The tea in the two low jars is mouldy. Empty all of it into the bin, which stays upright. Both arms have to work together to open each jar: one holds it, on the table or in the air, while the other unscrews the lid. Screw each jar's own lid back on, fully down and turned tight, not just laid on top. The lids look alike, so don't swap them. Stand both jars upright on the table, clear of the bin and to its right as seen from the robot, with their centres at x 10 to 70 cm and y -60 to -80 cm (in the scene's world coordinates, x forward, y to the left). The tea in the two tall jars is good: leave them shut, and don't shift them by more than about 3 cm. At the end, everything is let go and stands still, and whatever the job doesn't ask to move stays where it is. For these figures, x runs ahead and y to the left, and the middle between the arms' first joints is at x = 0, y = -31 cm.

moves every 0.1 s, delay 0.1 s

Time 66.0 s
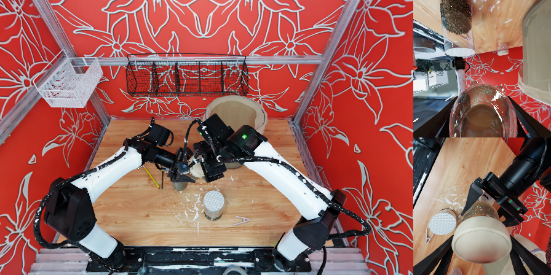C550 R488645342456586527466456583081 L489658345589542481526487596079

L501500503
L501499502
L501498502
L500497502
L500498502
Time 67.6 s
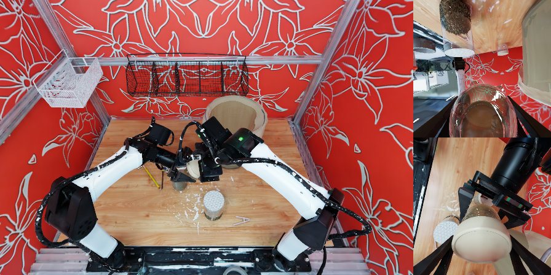C550 R486649343456585527486464592081 L489658345589542481527487595079

R491514505488520505490
R491514505488521505490
R491514505487521505490
R491514505487521506490
R492512504487521506490 L501498499
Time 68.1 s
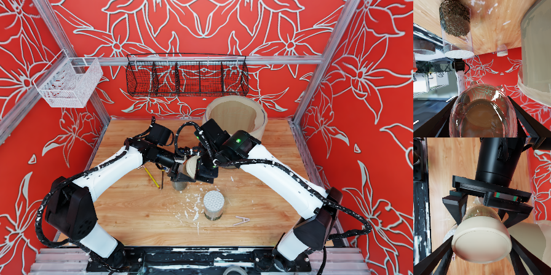C550 R485651345456586527512475596081 L489659345588543482527486595079

R492511504487521506490 L501498499
R493510504486521506490 L500498499
R493509503486522506490 L500498499
R494509503484524507490 L500498499
R494508503483527508490 L501498499
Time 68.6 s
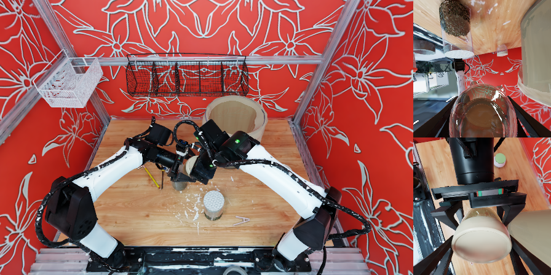C550 R485651346456586527538491592081 L489659345588543482527486595079

R495507503478536510490 L501498499
R495507503473544513490 L500498499
R496507503468554516490
R497506503464561518490
R497506503461565519490
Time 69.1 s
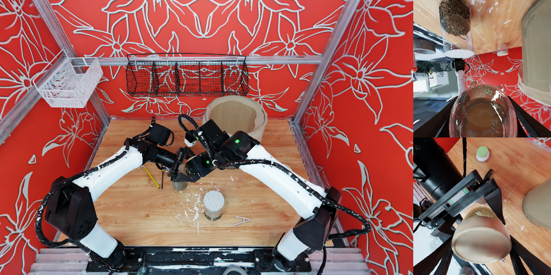C550 R486652346456586525575520562081 L490659345589542481527486595079

R498506504460569520490
R498506503463563519490
R498505503467556517490
R498505502473545513490
R498504502478536511490
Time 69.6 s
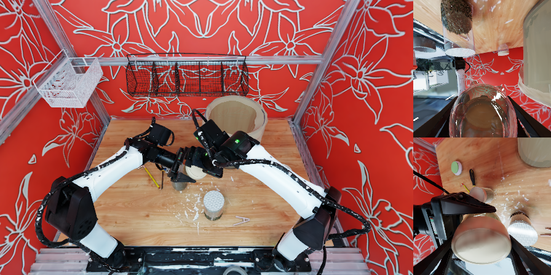C550 R488653347455586524585550485081 L490659345589542480527488596079

R498504502483527508490
R498504502487520506490
R498504502491513504490
R498503502492511503490 L500500502
R498503503493511503490 L501500503503500500490
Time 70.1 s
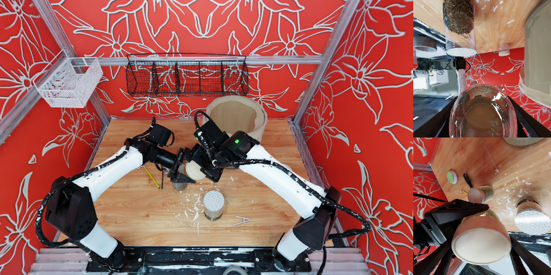C550 R489653346454586523576551461081 L489659344588542480527489596079

R497503503493511503490 L501499503504499499490
R497503503493511503490 L501499503504499499490
R498503503493511503490 L501499504503499500490
R497503503493510504490 L500499504503499500490
R497502503494510504490 L500499504504499500490
R497502503494510504490 L500499504504499500490
R497502503494510504490 L501499503503499500490
R497502503494510504490 L501498504504499500490
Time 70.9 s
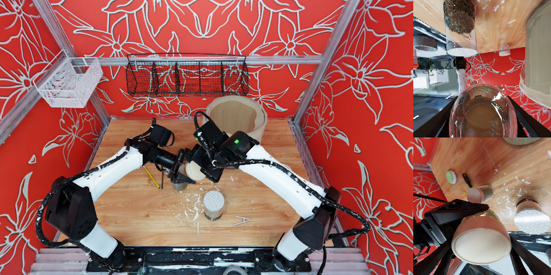C550 R489654346455586523576551460081 L490659344589542479527490596079

R497501504495510504490 L501498504504499500490
R497500504495509504490 L500497505504499500490
R498500504495509503490 L500496505504499499490
R497499503496507503490 L501496505504500499490
R497499502497507503490 L501496504504500499490
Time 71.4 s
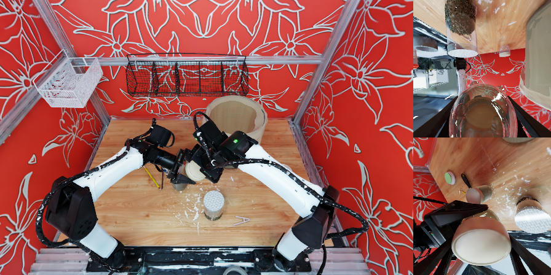C550 R489654346455587522575550457081 L489660344588542479527491596080

R498498502497506503490 L502495503504500499490
R498498502498506503490 L502495503504500499490
R498498502498505503490 L502495503504500499490
R498498501498505503490 L501495503503500498490
R498499501497505503490 L501496502503500498490
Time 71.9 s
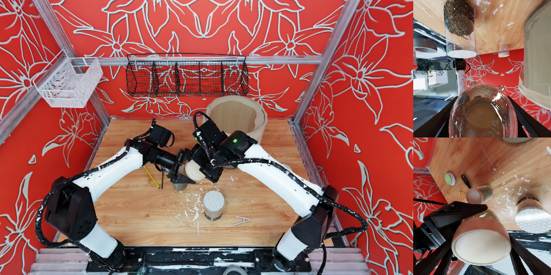C550 R488654346455587522574550456081 L489660344588543480526489596080

R498499500497505503490 L501496501
R498499500497504503490 L501496500
R498499499497504503490 L501497500
R498499499497504502490 L501497499
R498500498497504502490 L501497499
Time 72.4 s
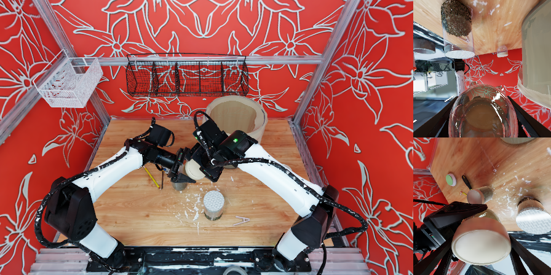C550 R488654347455586523574551456081 L490660345588543482526487596080

R498500498497504502490 L501497498
R498501498497504502490 L500498498
R498501498497504502490 L500498498
R499499497498501501490 L500498498
R501497496500498500490 L501498498
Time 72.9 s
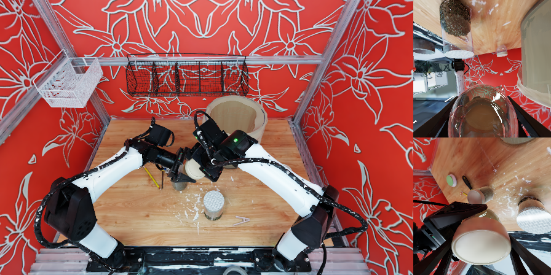C550 R488654347455586524573551455081 L490659345588543482526487596080

R501497496 L501498497499502499519
R500499496 L500499497499502499519
R501499495501494498490 L499502496496501501515
R503497491506487495490 L495518489486500506500
R512486486508483494490 L494528488481500509500
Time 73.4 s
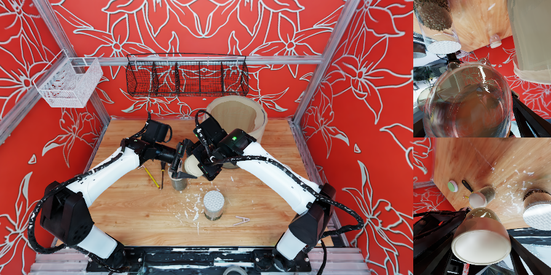C550 R488655349453585523562551440081 L491651348592537487525468591096

R520477483510482493490 L494528488481499509500
R531469481510482493490 L494528488482499510500
R541462480511481493490 L493523489484498509500
R557473489513481489490 L493519490487498508500
R569487501515481485490 L493514490489498507500
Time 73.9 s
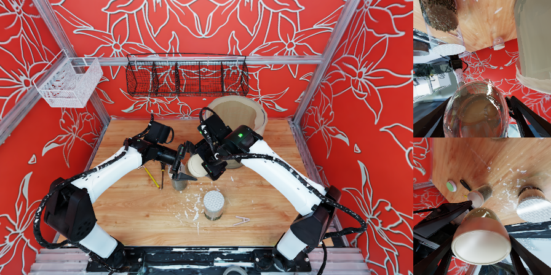C550 R493650347453586521562549438081 L491655347591538484527476593097

R578507508515481479490 L494512491491499506500
R582524509513479475490 L495510492492499505500
R584531505511477473490 L496507493494500503500
R584531500510476473490 L498505496496500502500
R583527492508474474490 L499502498
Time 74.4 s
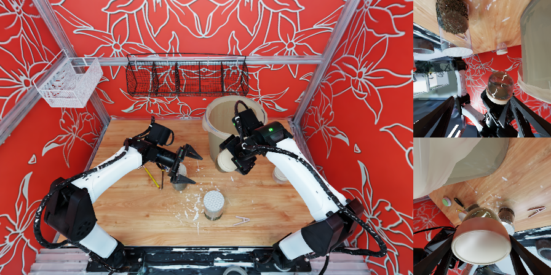C550 R521655355465590525565542437081 L490658345589542482527485595097

R582525486506473474490
R581526479503471475490
R580528473500470475490
R579529466495468476490
R577527462492467476490
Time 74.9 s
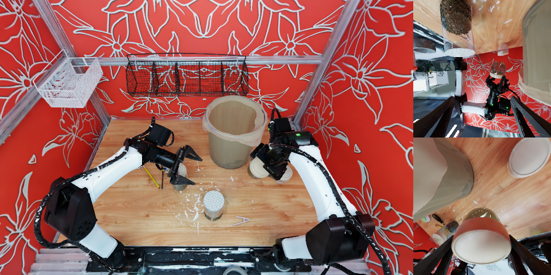C550 R554667354482596523571529436081 L490658345589542481527487595097

R573524460487465479490
R570521458483464481490
R557523461482465485490
R544530463481466489490
R525537468484470493490
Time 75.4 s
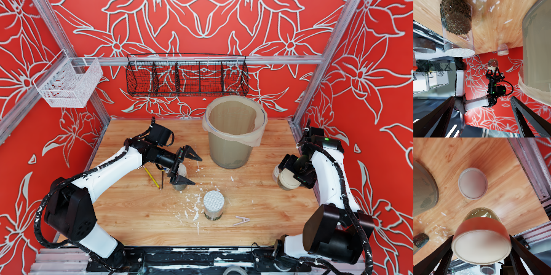C550 R583677346495599510578510438081 L490658345589542481527487595097

R513541473488473495490
R505540479491476496490
R503538483494479496490
R503529486496481496490
R503522487496482496490
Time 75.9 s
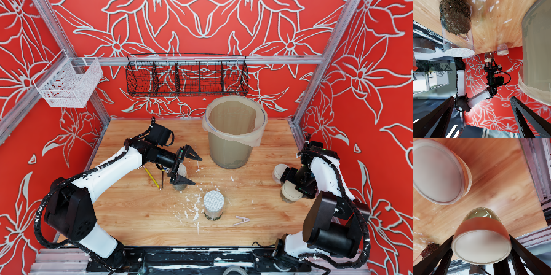C550 R586693341496600501581504441081 L490658345589542481527486595097

R503516488496483496490
R502515487495483496490
R501511484494482497490
R501507483493481497490
R501503483493480497490
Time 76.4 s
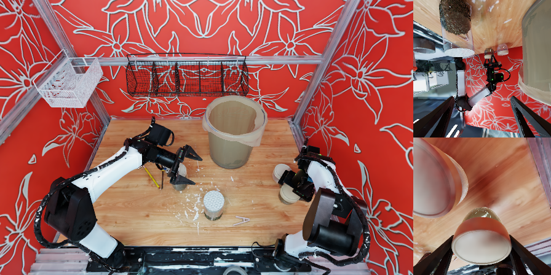C550 R587699343497600503579505438081 L490658345589542481527486595097

R500502482493480497490
R500502481493480497490
R500501480493480497490
R499501481493480498490
R498499485495481498490
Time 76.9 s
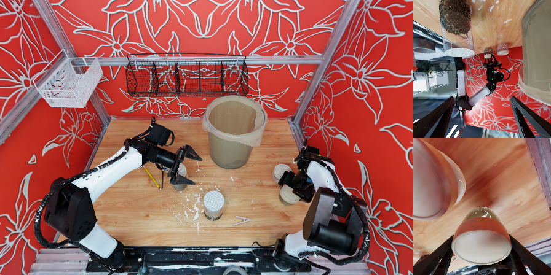C550 R587700341498600501579502439081 L490658345589542481527486595097

R498498490497483499490
R499497494499484499490
R500497498500487500490
R499498500500489500490
R499500501500491500490
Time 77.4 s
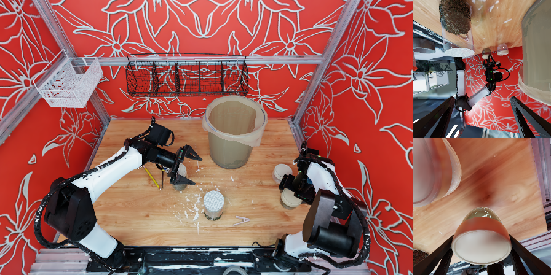C550 R587699338499600497584499446081 L490658345589542481527486595097

R500500502500493500490
R501500502501495500490
hold
hold
R500500502
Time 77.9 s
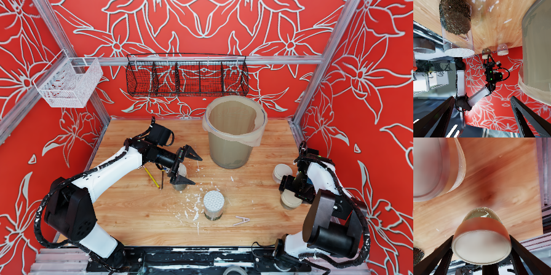C550 R587699338499600497588499453081 L490658345589542481527486595097

hold
hold
hold
R500500502501501500517
R500501502500501500517
R500501501500501500514
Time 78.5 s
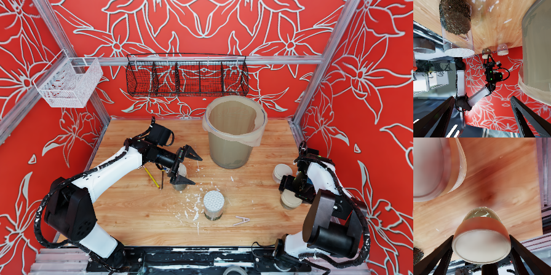C550 R587699338500600497588499453090 L490658345589542481527486595097

R500502501
R500492502
R501483503
R501468503
R500459502
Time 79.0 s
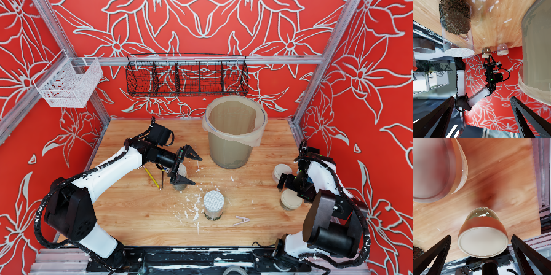C550 R588697339500600498588499453097 L490658345589542481527486595097

R498456496
R496457490497501502500
R495464486495501502500
R494471485495501502500
R494483486495501502500
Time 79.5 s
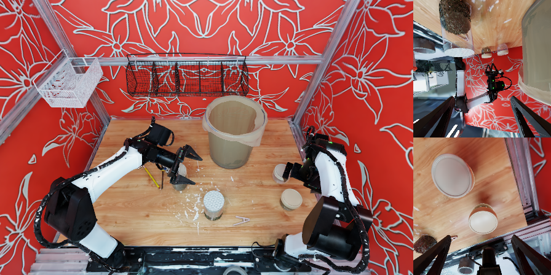C550 R589681342501600501588499453097 L490658345589542481527486595097

R495492489495501502500
R497496492496501502500
R498497495
R499497497
R498498498
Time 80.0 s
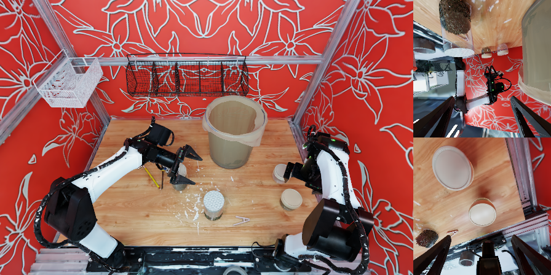C550 R588678339500600498588499453097 L490658345589542481527486595097

R499498499
hold
hold
hold
hold
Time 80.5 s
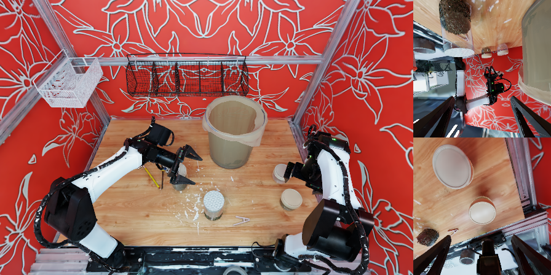C550 R587677338500600497588499452097 L490658345589542481527486595097

hold
hold
hold
hold
hold
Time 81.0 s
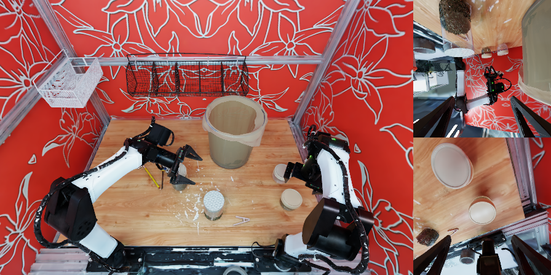C550 R587677338499600496588499452097 L490658345589542481527486595097

hold
hold
hold
hold
hold
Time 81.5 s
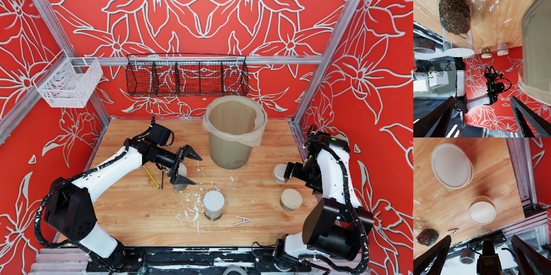C550 R587677338499600496588499452097 L490658345589542481527486595097

hold
hold
hold
hold
hold
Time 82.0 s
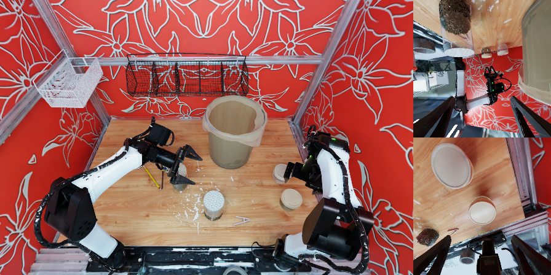C550 R587677338499600496588499452097 L490658345589542481527486595097

done
